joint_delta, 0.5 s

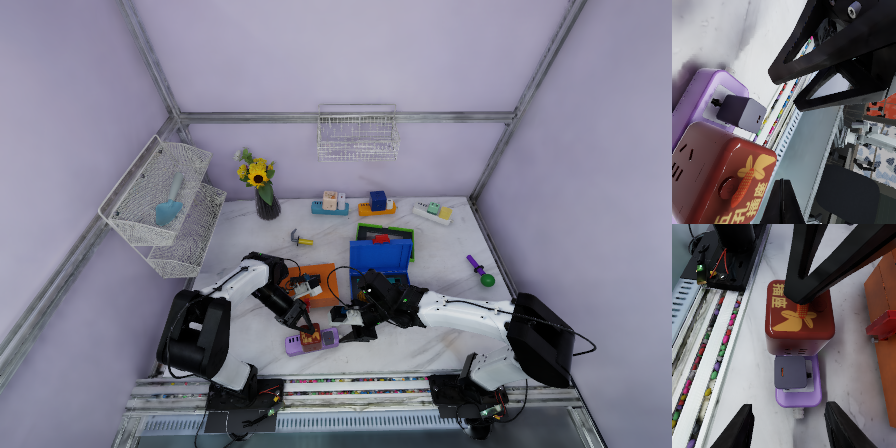R joints 55 85 46 -12 -32 -34, 134 41 98, -13 73 -67, 98 18 0, 50. L joints -15 89 53 -78 53 33, 131 127 122, -45 -70 -55, -37 -42 83, 0. Camera -128 63 874, 64 -1 -77, -2 -100 0

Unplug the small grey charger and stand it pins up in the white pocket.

R524557506557517516499 L485496477549505466500
